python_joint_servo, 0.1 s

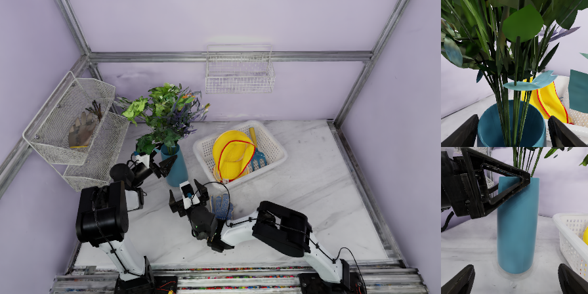R joints 70 132 74 59 45 -1, 303 193 121, 90 43 -2, 43 -90 2, 92. L joints 13 103 37 80 60 -11, 409 250 206, 67 -73 12, -73 -68 -2, 78. Camera -126 63 877, 64 -1 -77, -2 -100 0
right.servo_j([1.225, 2.306, 1.285, 1.025, 0.778, -0.024])
right.gripper.move(0.092)
left.servo_j([0.236, 1.792, 0.641, 1.394, 1.043, -0.190])
left.gripper.move(0.078)

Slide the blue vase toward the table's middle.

right.gripper.move(0.093)
left.servo_j([0.240, 1.810, 0.645, 1.399, 1.062, -0.206])
left.gripper.move(0.093)
